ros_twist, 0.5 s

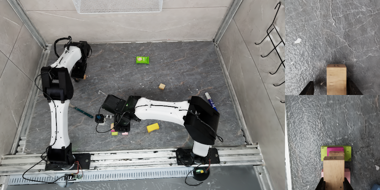R 144 67 75, 0 32 -95, 100 0 -1, 24. L 473 323 16, -4 38 -92, 100 -6 -7, 46. Camera -108 -29 862, 47 -3 -88, -4 -100 1

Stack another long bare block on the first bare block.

right_twist: {linear: {x: 0.001, y: 0.000, z: 0.001}, angular: {x: 0.00, y: 0.00, z: 0.00}}
right_gripper: {position: 0.017}
left_twist: {linear: {x: -0.001, y: 0.001, z: -0.015}, angular: {x: 0.00, y: 0.00, z: 0.01}}
left_gripper: {position: 0.045}
